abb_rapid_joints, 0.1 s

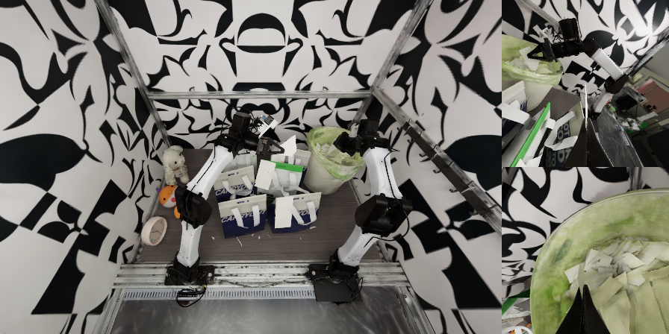R joints -12 106 113 -50 -16 27, 500 -366 304, 74 12 -66, -31 -81 -50, 1. L joints -27 121 131 -34 76 -11, 356 -67 404, -27 -96 -10, -80 17 58, 0. Camera -118 61 893, 63 -2 -78, -1 -100 1
T_ROB_R: MoveAbsJ [-12.0,106.1,112.6,-50.1,-15.7,27.2], vmax, fine, tool0;
T_ROB_R: g_MoveTo 0.5;
T_ROB_L: MoveAbsJ [-27.0,121.2,131.4,-34.0,76.3,-11.2], vmax, fine, tool0;
T_ROB_L: g_MoveTo 0.2;

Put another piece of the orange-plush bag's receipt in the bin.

T_ROB_R: MoveAbsJ [-12.5,105.8,111.4,-50.2,-16.4,27.0], vmax, fine, tool0;
T_ROB_R: g_MoveTo 0.0;
T_ROB_L: g_MoveTo 0.0;
